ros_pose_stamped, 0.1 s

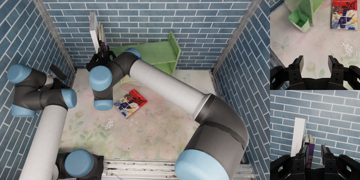R 459 200 486, 99 11 10, 9 -98 16, 25. L 338 400 306, 33 -26 -91, -67 -74 -3, 47. Camera -113 29 1000, 55 3 -83, 2 -100 -2
right_pose: {position: {x: 0.4591, y: 0.1996, z: 0.4864}, orientation: {x: 0.666, y: 0.093, z: 0.740, w: 0.020}}
right_gripper: {position: 0.0251}
left_pose: {position: {x: 0.3384, y: 0.4003, z: 0.3063}, orientation: {x: 0.910, y: -0.355, z: 0.204, w: 0.061}}
left_gripper: {position: 0.0469}

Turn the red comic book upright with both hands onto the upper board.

right_pose: {position: {x: 0.4489, y: 0.1962, z: 0.4876}, orientation: {x: 0.645, y: 0.104, z: 0.754, w: 0.064}}
right_gripper: {position: 0.0252}
left_pose: {position: {x: 0.3384, y: 0.4002, z: 0.3063}, orientation: {x: 0.910, y: -0.355, z: 0.204, w: 0.061}}
left_gripper: {position: 0.0472}
